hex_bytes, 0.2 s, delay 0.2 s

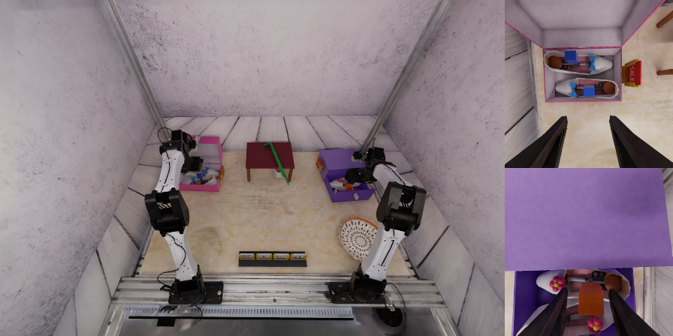R 497 822 636, -3 87 49, 100 0 5, 55. L -292 725 619, 2 92 38, 100 0 -6, 56. Camera 902, -2 76 65, 100 2 0

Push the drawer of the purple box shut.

8137DF61D7FC82A7DE711800800800800800800699
